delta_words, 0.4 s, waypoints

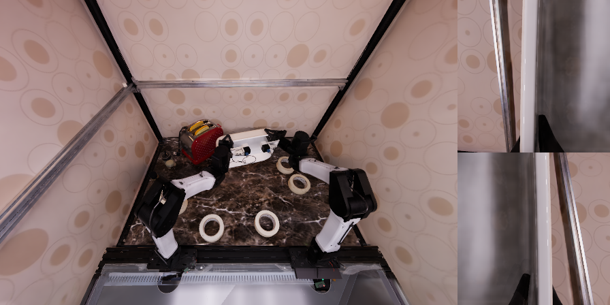R 203 529 584, -65 0 76, 4 -100 3, 9. L -1 526 535, 14 -1 99, 2 100 1, 8. Camera 797, 0 77 64, 100 0 0

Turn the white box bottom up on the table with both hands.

R right 5 down 39 near 11 tipaway 15 cw 1 tipleft 2 close 9 L right 7 down 42 near 13 tipaway 14 cw 1 tipleft 5 close 8
